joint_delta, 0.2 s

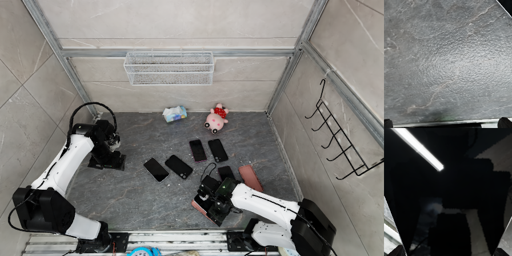R joints 51 69 37 -60 -1 1, 101 -181 47, -2 0 -100, 75 -66 -2, 71. L joints -5 87 81 -84 0 0, 255 285 171, -2 1 -100, -9 -100 -1, 91. Camera -117 -57 888, 64 -1 -77, -1 -100 0

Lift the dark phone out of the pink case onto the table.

R505490534473503505489 L500500500500500500501
